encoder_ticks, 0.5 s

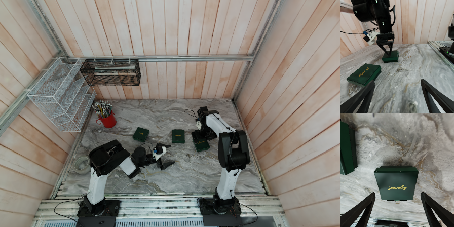R joints 8 109 81 -62 0 -5, 347 -259 63, -1 0 -100, 23 -97 0, 93. L joints -44 121 32 82 31 8, 253 -62 79, 25 -96 -10, -97 -24 -9, 93. Camera -116 -65 913, 63 0 -78, -1 -100 -1
2137,3289,2967,1345,2054,1986,93,1551,3427,2416,2983,2397,2143,93

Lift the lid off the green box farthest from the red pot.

2145,3299,2961,1354,2058,1988,93,1551,3427,2416,2983,2397,2143,93
